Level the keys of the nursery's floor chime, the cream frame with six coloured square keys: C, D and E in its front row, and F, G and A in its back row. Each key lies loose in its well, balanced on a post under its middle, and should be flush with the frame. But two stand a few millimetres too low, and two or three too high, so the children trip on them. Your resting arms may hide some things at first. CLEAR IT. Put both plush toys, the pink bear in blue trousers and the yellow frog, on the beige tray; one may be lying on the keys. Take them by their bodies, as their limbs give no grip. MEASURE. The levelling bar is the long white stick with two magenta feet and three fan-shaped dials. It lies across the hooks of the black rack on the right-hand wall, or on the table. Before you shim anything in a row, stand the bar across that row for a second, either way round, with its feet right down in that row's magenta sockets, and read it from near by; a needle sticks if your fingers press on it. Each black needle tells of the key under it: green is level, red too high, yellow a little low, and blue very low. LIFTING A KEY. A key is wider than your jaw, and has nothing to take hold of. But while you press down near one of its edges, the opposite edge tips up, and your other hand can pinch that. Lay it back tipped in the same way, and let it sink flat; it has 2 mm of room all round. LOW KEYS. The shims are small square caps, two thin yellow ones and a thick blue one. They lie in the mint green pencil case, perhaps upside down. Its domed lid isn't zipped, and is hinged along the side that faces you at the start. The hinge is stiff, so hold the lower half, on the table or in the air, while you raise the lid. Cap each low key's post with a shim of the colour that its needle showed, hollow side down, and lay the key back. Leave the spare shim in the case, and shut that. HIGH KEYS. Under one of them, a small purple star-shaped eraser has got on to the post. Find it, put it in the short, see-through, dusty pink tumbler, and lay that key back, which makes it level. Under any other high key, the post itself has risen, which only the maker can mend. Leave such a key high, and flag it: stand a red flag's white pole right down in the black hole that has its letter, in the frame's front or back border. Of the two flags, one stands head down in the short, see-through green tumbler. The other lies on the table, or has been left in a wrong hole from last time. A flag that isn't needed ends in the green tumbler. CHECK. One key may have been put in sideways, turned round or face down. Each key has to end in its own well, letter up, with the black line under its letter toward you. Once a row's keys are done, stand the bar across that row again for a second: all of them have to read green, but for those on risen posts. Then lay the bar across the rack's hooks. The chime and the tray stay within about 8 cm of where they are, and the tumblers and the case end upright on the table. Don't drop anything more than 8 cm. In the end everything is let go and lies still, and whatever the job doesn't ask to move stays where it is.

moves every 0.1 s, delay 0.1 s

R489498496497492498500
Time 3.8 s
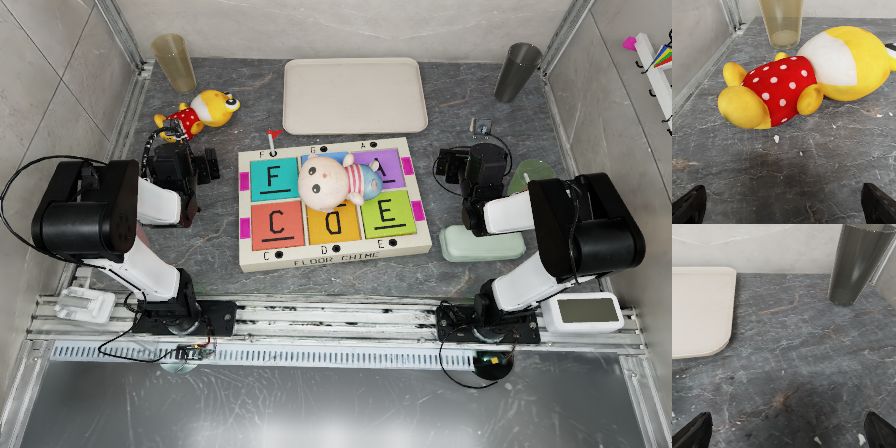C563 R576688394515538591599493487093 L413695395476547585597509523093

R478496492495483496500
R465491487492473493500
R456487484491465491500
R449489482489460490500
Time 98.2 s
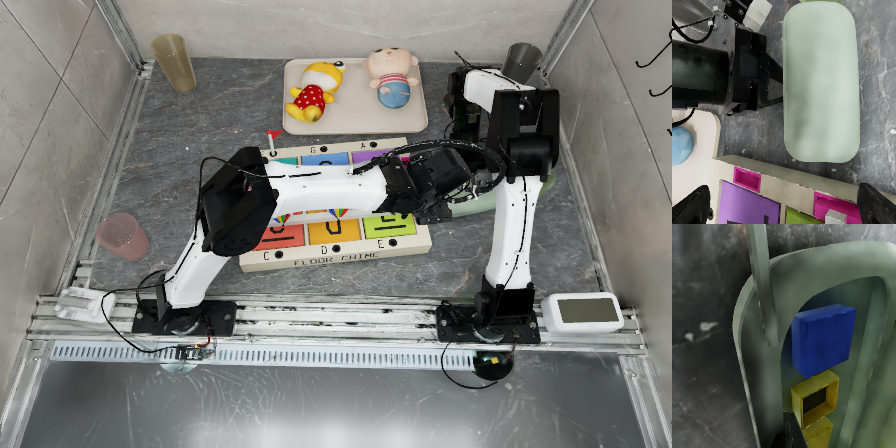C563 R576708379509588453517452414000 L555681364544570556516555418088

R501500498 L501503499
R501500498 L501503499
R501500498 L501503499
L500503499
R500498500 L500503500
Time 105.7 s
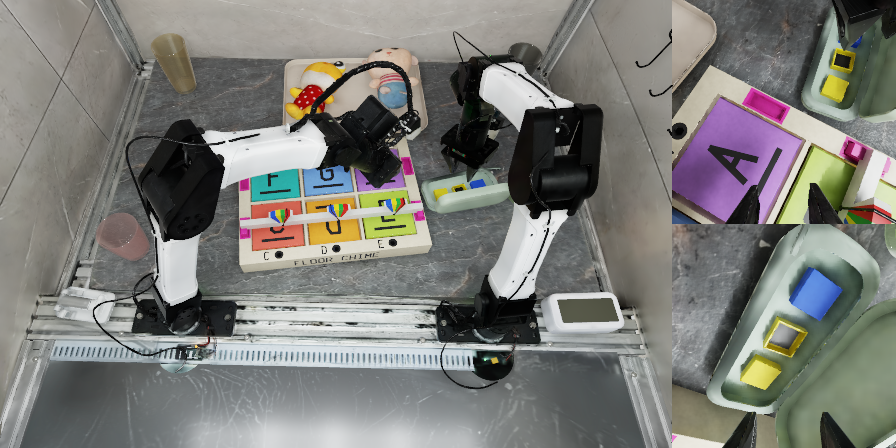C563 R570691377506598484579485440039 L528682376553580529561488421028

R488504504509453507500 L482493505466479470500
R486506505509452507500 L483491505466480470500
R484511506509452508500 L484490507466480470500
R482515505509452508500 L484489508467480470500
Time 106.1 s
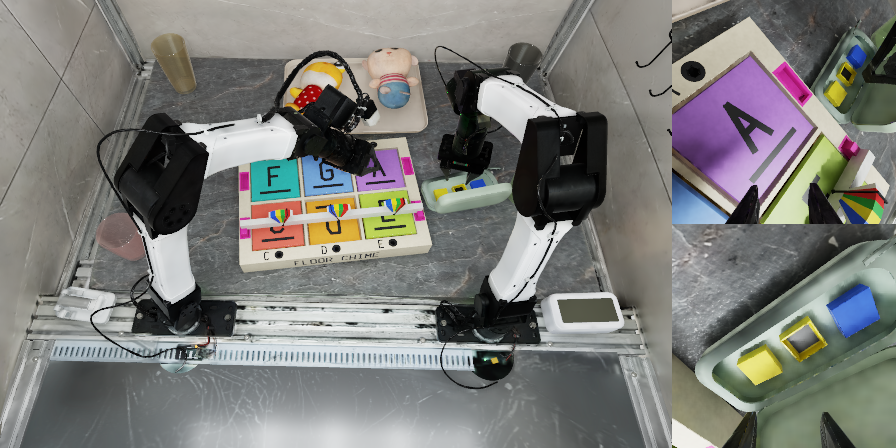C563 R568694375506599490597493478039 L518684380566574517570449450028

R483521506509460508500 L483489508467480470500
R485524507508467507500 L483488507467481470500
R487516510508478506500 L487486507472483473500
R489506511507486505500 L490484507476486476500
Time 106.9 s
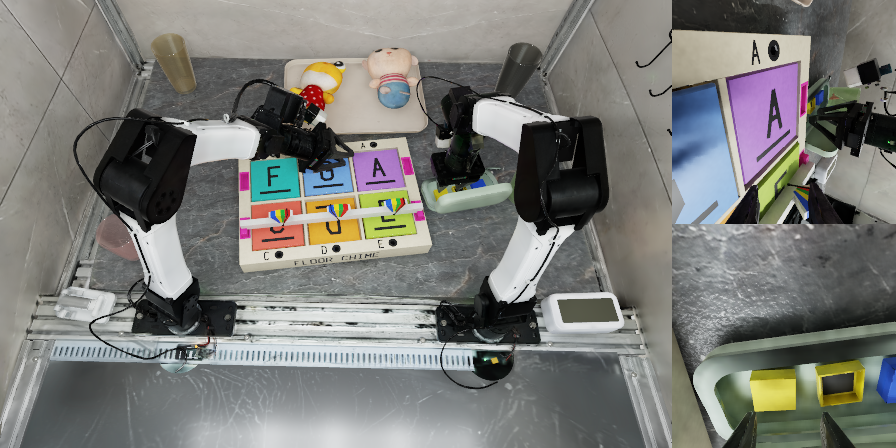C563 R566703375502600498599499514039 L508684384584554510553416505028

R493498502502497502500 L503490499501501496500
R495497502502498502500 L503492499501501496500
R498498502 L502494500
R500498501 L501496500
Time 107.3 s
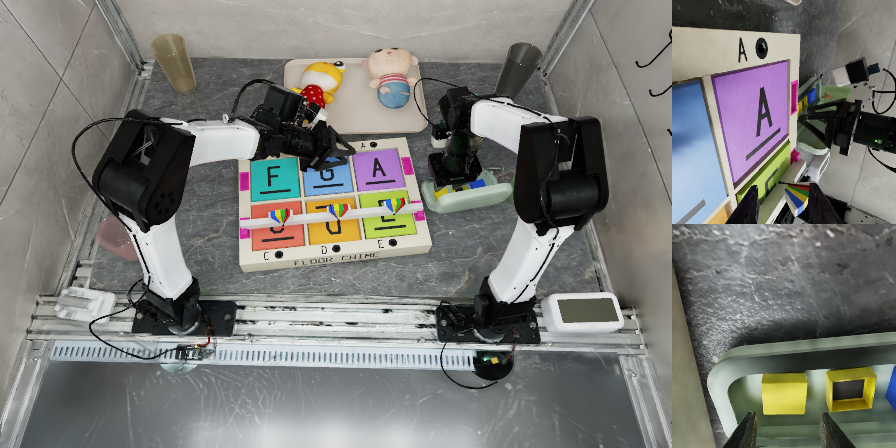C563 R564702376500600499598500517039 L509682384586551510551414505028

hold
hold
hold
hold
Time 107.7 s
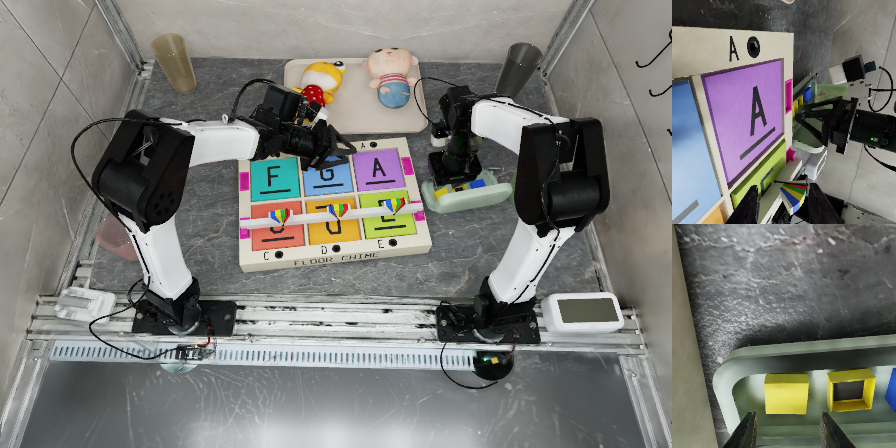C563 R564702376499600500598501518039 L509681384586550509550413504028

hold
R501506498500501499500
R501511497500502499500
R501510498
R501509501
R500508503
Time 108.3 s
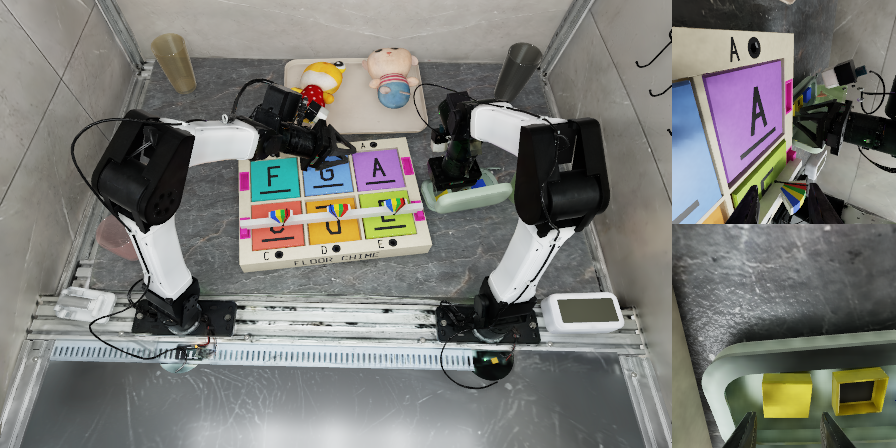C563 R564705374500600499598501518039 L509681384586550509550413504028

R501510502
R501511501
R501512502
R501513502
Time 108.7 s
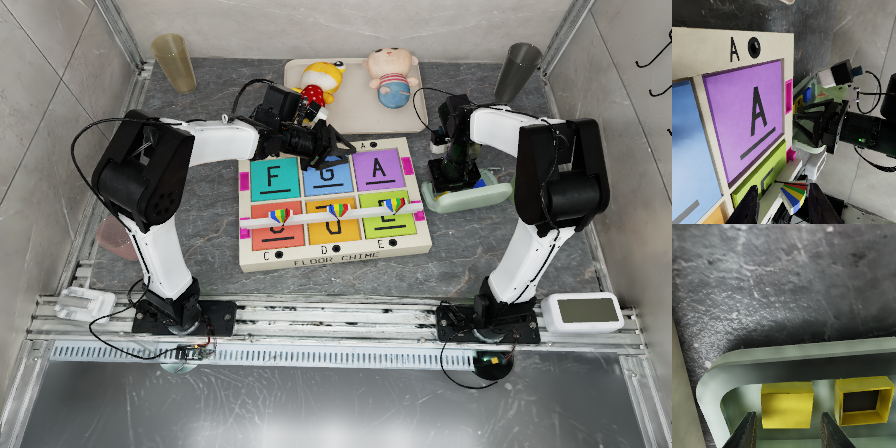C563 R564707374499600500598501518039 L509681384586550509550413504028

R501512501
R501511501
R501509500498503499500
R501509500498503499500
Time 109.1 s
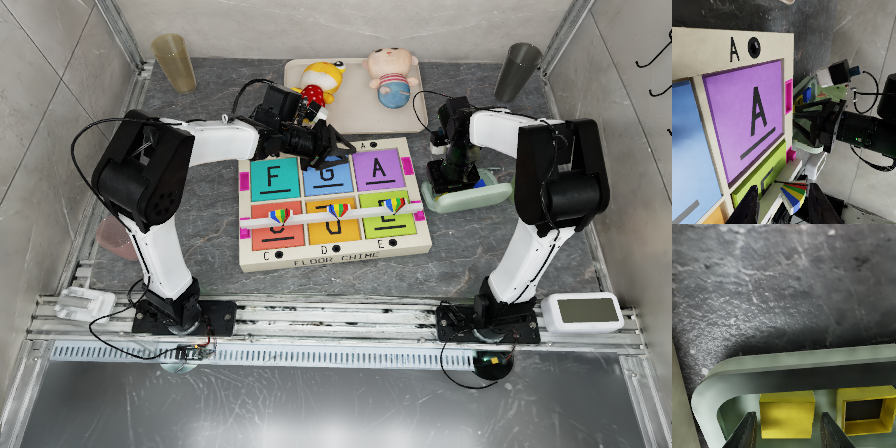C563 R564707375499600501598501518039 L509681384586550509550413504028

R501509499498502499500
R501509499498502499500
R501508499498502499500
R501506499
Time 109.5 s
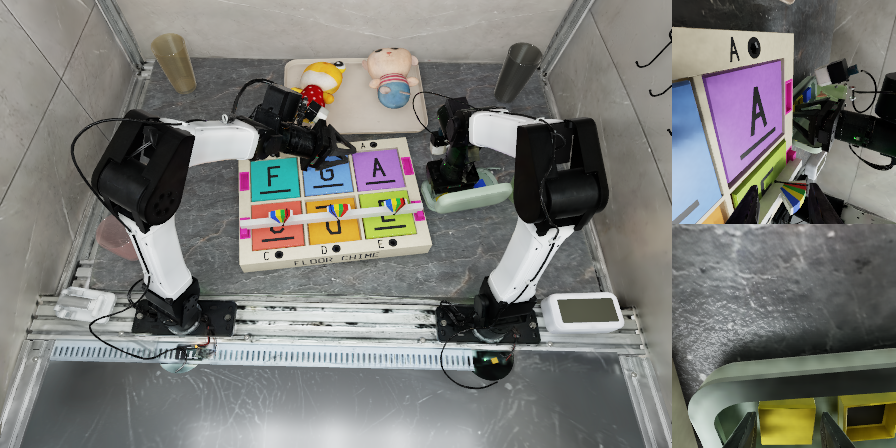C563 R564709375499600501599501516039 L509681384586550509550413504028

R501502499
hold
hold
hold
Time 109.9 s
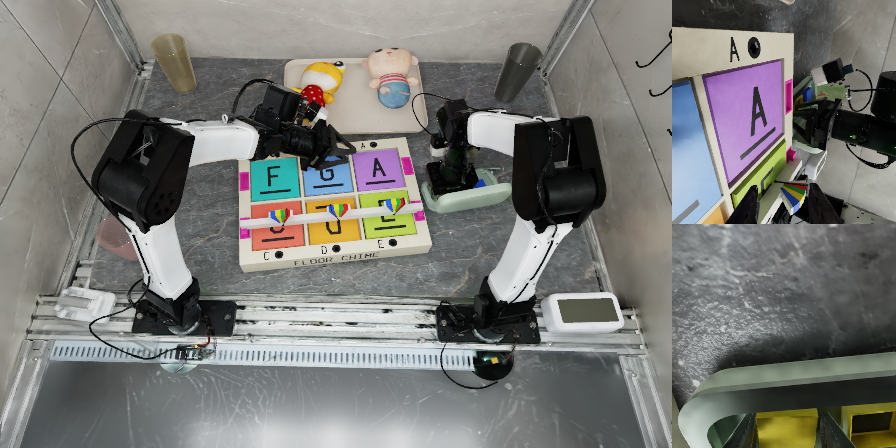C563 R564710374499600500599501515039 L509681384586550509550413504028

R500500500500500500461
R500500500500500500461
R500499500500500500470
R500499500500500500470
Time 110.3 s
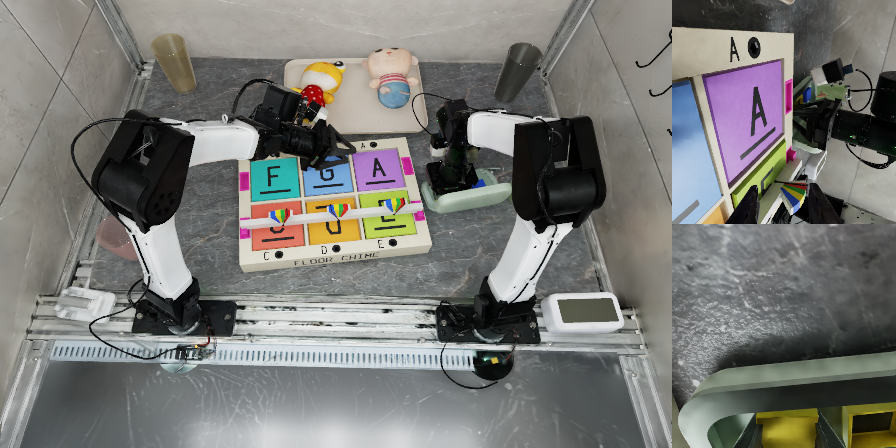C563 R564710374499600500599501515030 L509681384586550509550413504028

R500499500500500500470
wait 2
R500488501
R500476502
R500466503
R499457506
R499464505
R500475501
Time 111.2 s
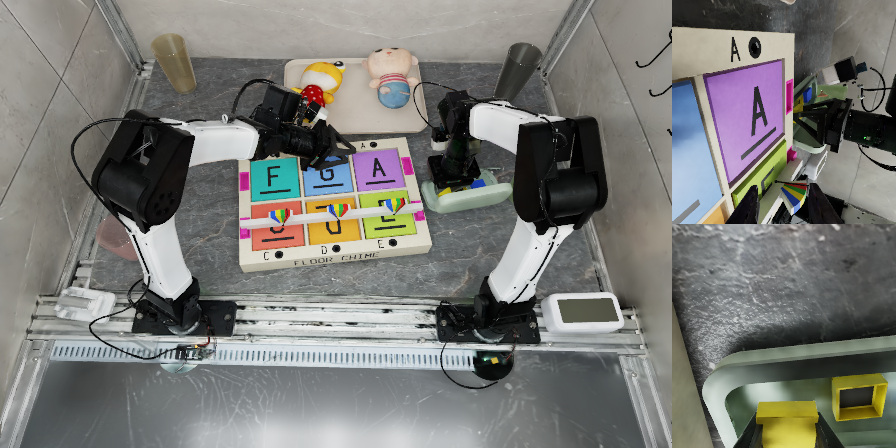C563 R564702376499600499599501515030 L509681384586550509550413504028

R501486498
R501489499
R500489502
R500489503
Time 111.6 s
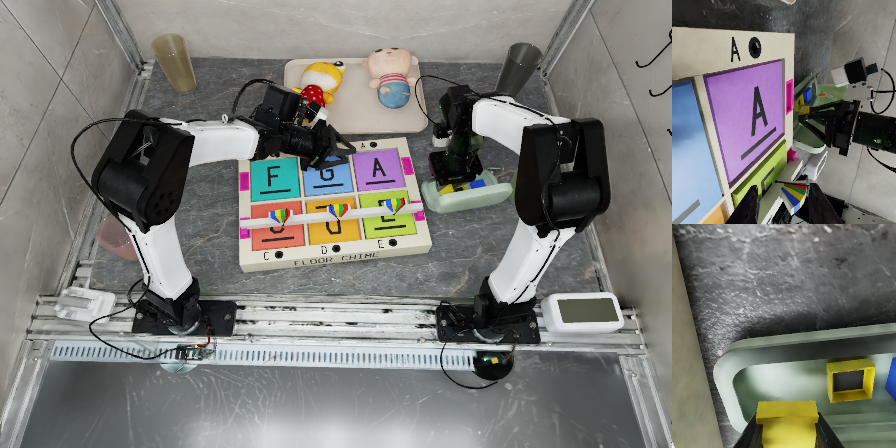C563 R564701374500600497599501515030 L509681384586550510550414504028

R499489504
R499491505
R499495503
hold
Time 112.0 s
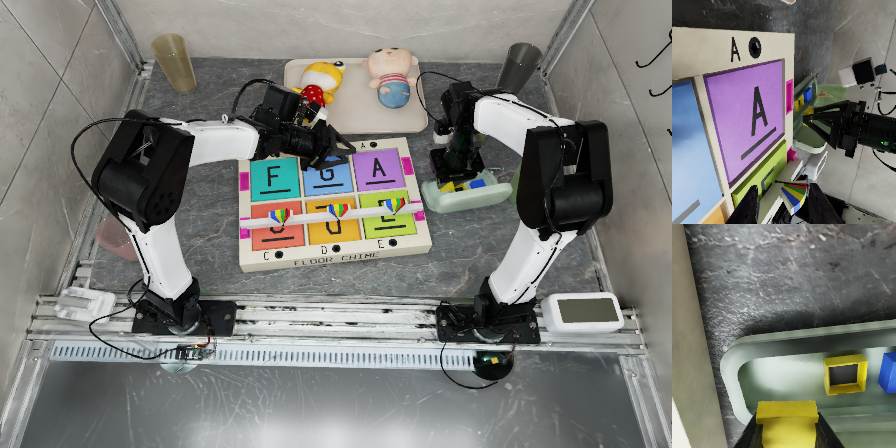C563 R564698376499600500599501515030 L509681384586550510550414504028

hold
hold
R494494503502491503490 L497509500
R487487505504482506490 L494517501499499501500
R478480508507472510490 L499521502
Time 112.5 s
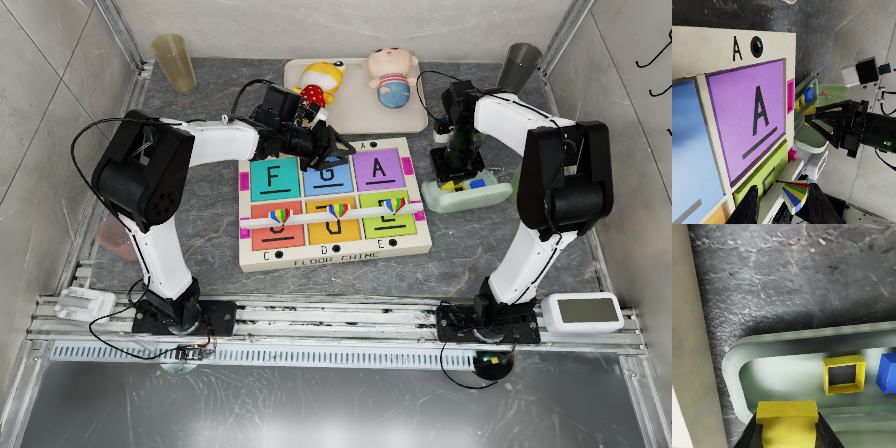C563 R563698376499600501598501519030 L508683383586551509551414505028

R470475510510464514490 L507520505
R466478510511459516490 L509516505
R463482510511456516490 L507515504
R462487510512454516490 L506511502
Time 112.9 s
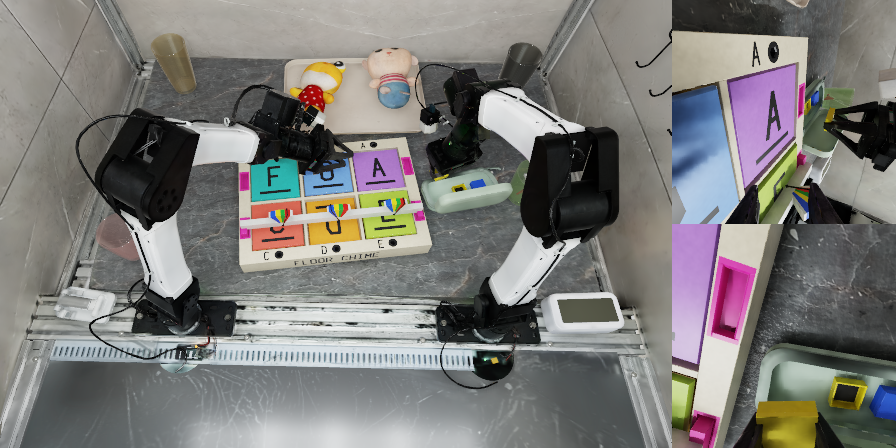C563 R557691379485599507586509550030 L508686385585551511551414505028

R461488512513454517490 L505509501
R460491512513453518490 L505510501
R460494513513453518490 L504509500
R460500512512453518490 L504506499
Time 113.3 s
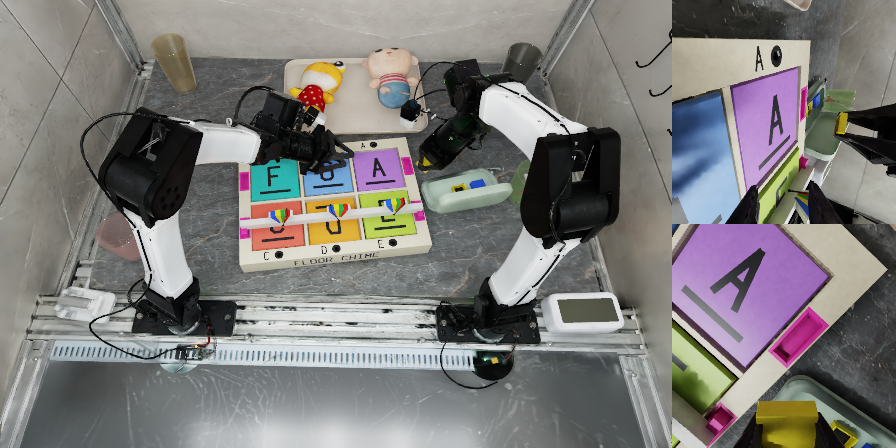C563 R548686383468594510556510582030 L508688385585551511551414506028

R460505510511453518490 L503501500
R459510508511453519490 L502498501
R459513507511453519490
R466523503508461516490
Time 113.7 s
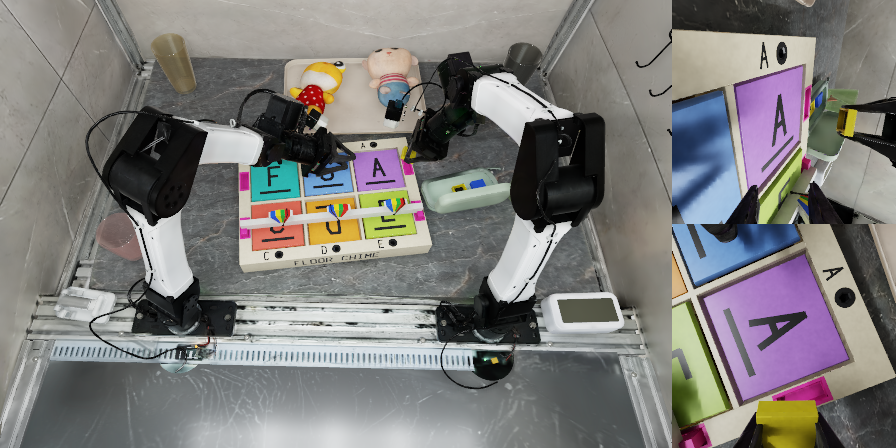C563 R539687388452588504516504599030 L509688385585551510551414506028

R473531500506470513490
R482525496503481510490
R487517497501488508490
R490511496499493506490
